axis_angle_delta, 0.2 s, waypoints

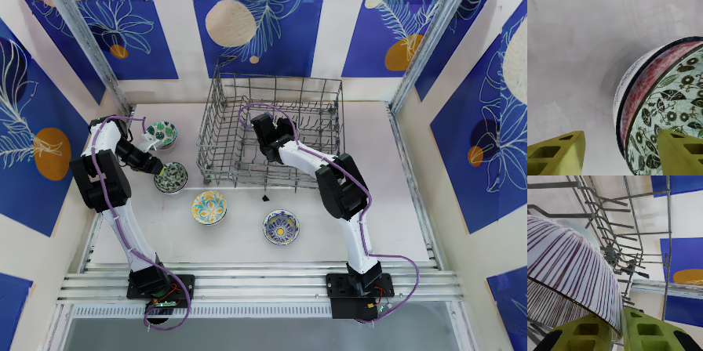R 522 -113 154, 81 -44 -38, 25 -33 91, 6. L 381 374 73, -4 -40 -92, -37 -85 38, 45. Camera -160 -20 960, 51 1 -86, -1 -100 -1

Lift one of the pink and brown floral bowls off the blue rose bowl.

right position: 0.1 0.0 0.4; rotation: 0.24 -0.94 -0.24 1.2; gripper: 0.0
left position: 0.1 0.0 0.3; rotation: 0.38 -0.64 0.67 0.5; gripper: 4.6
